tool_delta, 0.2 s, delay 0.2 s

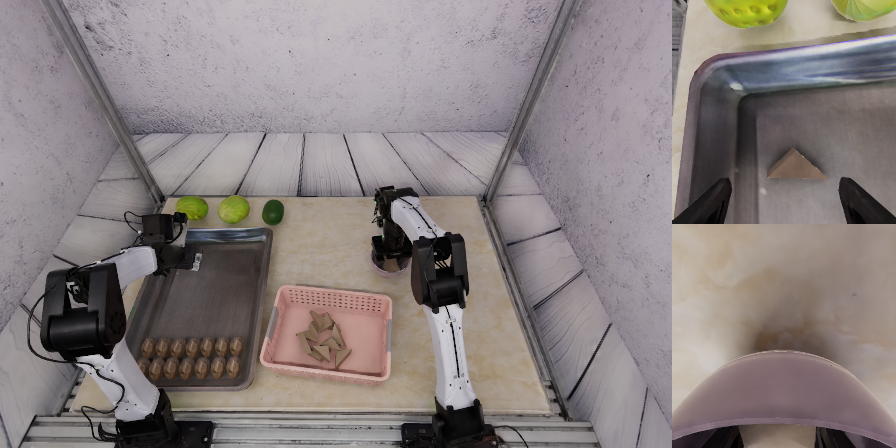R 141 848 612, 1 100 -4, 99 0 16, 47. L -449 818 622, -11 79 61, 99 16 -3, 74. Camera 887, -1 74 67, 100 2 0

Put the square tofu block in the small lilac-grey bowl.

R503500500501503500508 L500500500500500500499
